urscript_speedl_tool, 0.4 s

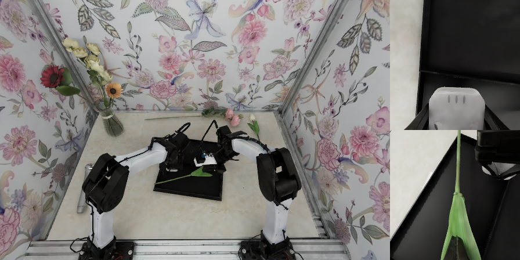R 48 804 416, -65 74 -18, -30 -3 95, 1. L -103 829 457, -5 95 29, 100 5 -1, 60. Camera 883, 0 78 63, 100 -1 0

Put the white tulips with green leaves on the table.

speedl(in_tool([-0.001, 0.000, 0.001, 0.00, 0.01, 0.01]), a=5) # right
rq_move(255) # right
speedl(in_tool([-0.002, 0.002, 0.004, 0.00, 0.00, 0.00]), a=5) # left
rq_move(106) # left
